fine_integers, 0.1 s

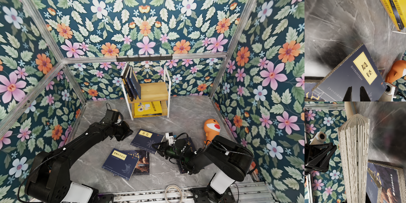R 241 -19 94, 46 85 -24, -12 -21 -97, 8. L 325 119 129, 33 -54 -77, 43 -64 64, 11. Camera -99 0 821, 70 -3 -71, -6 -100 -2
24133,-1898,9415,-17755,4497,-3474,774,32484,11944,12921,23583,7122,2216,1082

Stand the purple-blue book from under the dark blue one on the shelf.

24132,-1898,9406,-17754,4507,-3495,0,31890,11845,17219,21166,6898,3385,2205
